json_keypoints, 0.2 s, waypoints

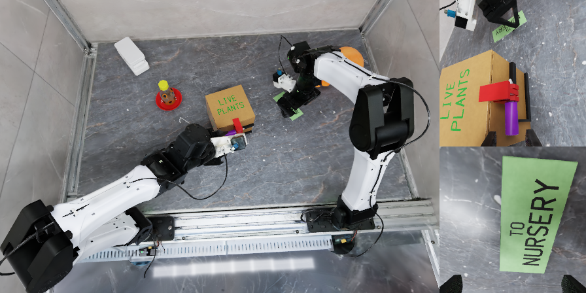R 380 -217 44, -5 -1 -100, 57 -82 -2, 86. L 241 34 146, 53 -61 -58, -83 -24 -50, 23. Camera -21 53 804, 34 0 -94, -5 -100 -2
{"right": {"points": [386.0, -216.0, 164.2, 350.1, -173.4, 45.5, 410.6, -260.3, 43.3]}, "left": {"points": [176.9, 107.5, 215.6, 222.7, 28.6, 134.7, 258.4, 38.8, 156.4]}}

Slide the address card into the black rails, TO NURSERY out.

{"right": {"points": [398.8, -222.9, 157.8, 371.6, -177.5, 37.7, 425.1, -269.2, 37.8]}, "left": {"points": [172.1, 114.5, 208.6, 216.7, 38.6, 124.4, 252.2, 48.3, 145.0]}}
